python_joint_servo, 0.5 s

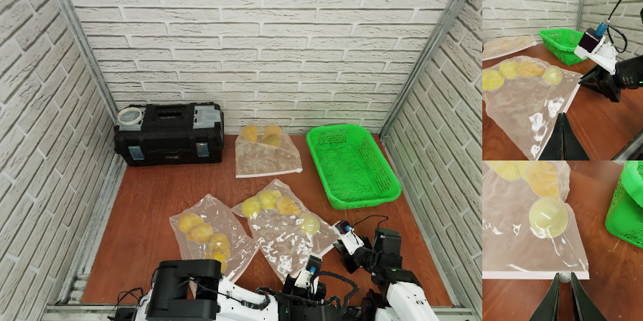R joints -8 41 8 -16 -26 -36, 215 -261 43, 64 35 -68, 57 -82 12, 16. L joints -93 114 64 3 -61 -44, 124 -140 103, 86 -37 -36, -39 -92 2, 0. Camera -126 51 887, 63 0 -77, 1 -100 0
right.servo_j([-0.133, 0.707, 0.137, -0.281, -0.449, -0.628])
right.gripper.move(0.016)
left.servo_j([-1.622, 1.991, 1.120, 0.058, -1.072, -0.767])
left.gripper.move(0.000)

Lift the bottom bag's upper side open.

right.servo_j([-0.125, 0.701, 0.138, -0.295, -0.443, -0.626])
right.gripper.move(0.000)
left.servo_j([-1.622, 2.242, 1.310, -0.043, -1.156, -0.904])
